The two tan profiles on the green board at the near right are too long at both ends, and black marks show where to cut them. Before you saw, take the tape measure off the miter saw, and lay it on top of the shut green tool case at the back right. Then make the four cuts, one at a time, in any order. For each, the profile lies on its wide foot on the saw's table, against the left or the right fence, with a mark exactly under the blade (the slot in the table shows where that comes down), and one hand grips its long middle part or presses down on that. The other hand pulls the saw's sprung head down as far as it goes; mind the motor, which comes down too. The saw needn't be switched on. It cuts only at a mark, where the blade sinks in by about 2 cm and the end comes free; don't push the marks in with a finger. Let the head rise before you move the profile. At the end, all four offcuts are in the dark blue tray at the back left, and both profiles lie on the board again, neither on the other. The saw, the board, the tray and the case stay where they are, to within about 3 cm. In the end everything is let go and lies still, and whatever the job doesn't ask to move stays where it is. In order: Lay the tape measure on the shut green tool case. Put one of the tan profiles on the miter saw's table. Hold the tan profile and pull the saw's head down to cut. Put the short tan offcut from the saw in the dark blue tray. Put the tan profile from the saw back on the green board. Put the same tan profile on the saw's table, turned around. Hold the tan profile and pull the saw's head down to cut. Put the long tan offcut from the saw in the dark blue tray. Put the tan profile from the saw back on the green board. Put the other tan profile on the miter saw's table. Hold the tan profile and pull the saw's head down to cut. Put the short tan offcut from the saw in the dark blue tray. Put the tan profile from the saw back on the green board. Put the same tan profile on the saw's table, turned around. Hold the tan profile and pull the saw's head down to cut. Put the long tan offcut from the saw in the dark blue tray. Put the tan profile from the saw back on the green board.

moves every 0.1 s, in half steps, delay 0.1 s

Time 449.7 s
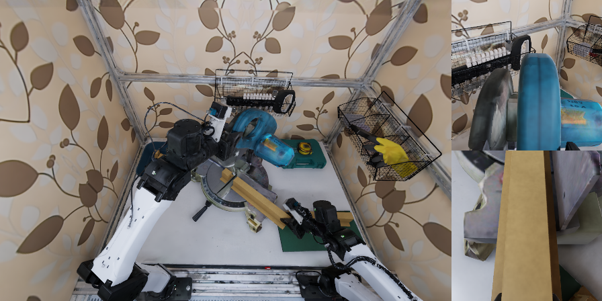C550 R564702330445564553569499572030 L506603354565515575576499435053

R486468481508496510490 L443524444495512508500
R482466484508496510490 L450536451491516511500
R478464483510496511490 L456546458487516513500
R477462492510496511490 L475534460491516511500
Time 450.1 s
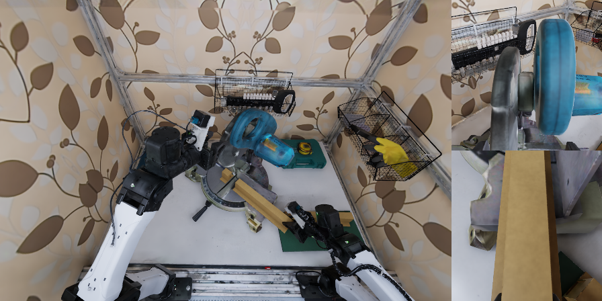C550 R565702327446565553570499572030 L497607350564522574575500434053

R477462502511496512490 L484526461493518507507
R478462508511494512490 L487520465496516507507
R479460510511494512490 L483520468497514505500
R480460509511494512490 L487514468497514505500
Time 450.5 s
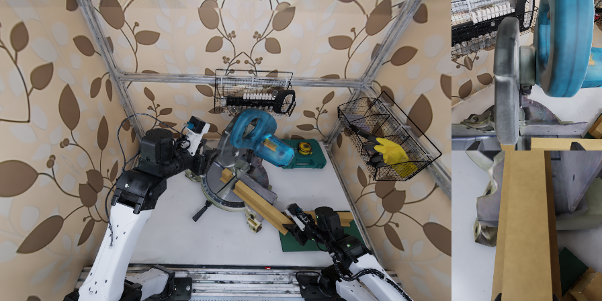C550 R565702325447566553570499571030 L493614348565531569573499431060

R479460510511494512490 L492508469500512504500
R480462509511494512490 L493502470501512503500
R480462509512494510490 L494498472502510501500
R482462510512494510490 L492498476502510501500
